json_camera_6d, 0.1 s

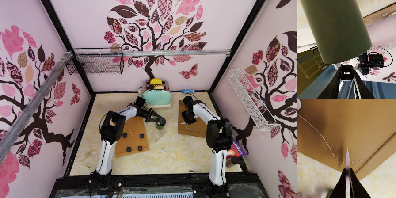R 296 177 973, 5 58 82, 36 75 -55, 9. L 75 145 896, 94 34 -6, 34 -89 31, 30. Camera 907, 0 -65 -76
{"right": {"position": [0.296, 0.177, 0.973], "rotation": [0.933, -0.317, 0.171, 0.357, 0.754, -0.552], "gripper": 0.009}, "left": {"position": [0.075, 0.145, 0.896], "rotation": [-0.055, 0.308, 0.950, 0.342, -0.888, 0.308], "gripper": 0.030}}

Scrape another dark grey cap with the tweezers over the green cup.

{"right": {"position": [0.320, 0.162, 0.968], "rotation": [0.861, -0.506, -0.046, 0.409, 0.745, -0.527], "gripper": 0.000}, "left": {"position": [0.075, 0.166, 0.893], "rotation": [-0.074, 0.488, 0.870, 0.394, -0.787, 0.475], "gripper": 0.019}}
